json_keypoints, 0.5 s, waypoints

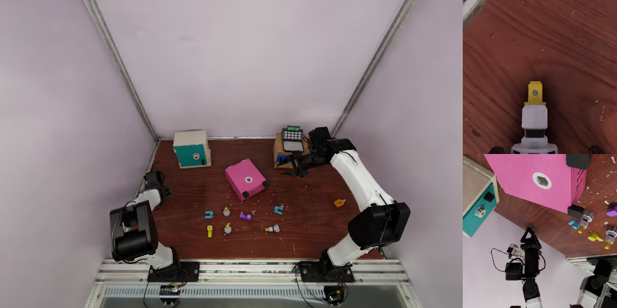R 330 -140 247, 14 74 -66, -84 -26 -47, 30. L 319 433 30, 41 31 -86, 61 -79 1, 57. Camera -112 59 873, 64 1 -77, 0 -100 -2
{"right": {"points": [312.5, -228.3, 326.1, 350.6, -133.3, 258.6, 308.5, -146.3, 235.1]}, "left": {"points": [269.5, 395.8, 132.7, 342.2, 402.9, 30.0, 295.2, 463.6, 29.6]}}

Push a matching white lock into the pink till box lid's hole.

{"right": {"points": [313.8, -228.2, 325.5, 351.2, -132.9, 258.2, 309.4, -146.1, 234.6]}, "left": {"points": [263.1, 397.1, 126.9, 336.5, 402.3, 24.5, 289.6, 464.4, 23.5]}}
